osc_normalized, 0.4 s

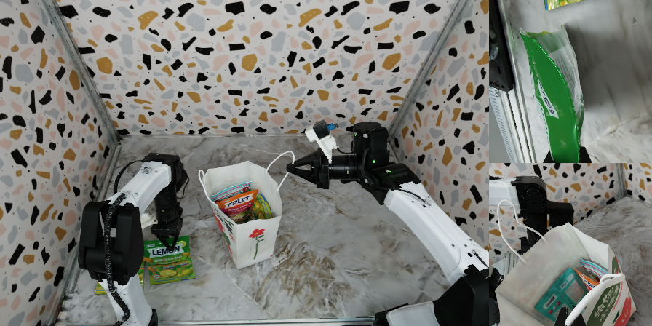R 325 -67 325, 21 94 -26, 87 -30 -39, 5. L 222 255 114, -47 1 -88, 88 1 -47, 15. Camera -115 58 883, 63 -1 -77, -2 -100 0

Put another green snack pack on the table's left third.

[0.000, 0.000, 0.000, 0.000, 0.000, 0.000, 0.97, 0.036, 0.000, -0.148, 0.004, 0.156, -0.008, 0.74]
